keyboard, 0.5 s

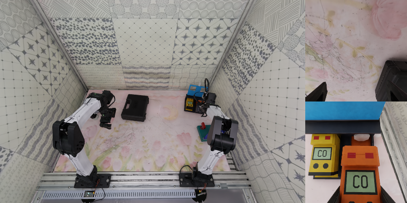R 381 791 574, 13 80 59, 98 0 -22, 52. L -279 756 430, 6 100 -2, 7 2 100, 92. Camera 878, 0 78 63, 100 -1 0

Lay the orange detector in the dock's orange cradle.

R> d3 f14 w8 x12
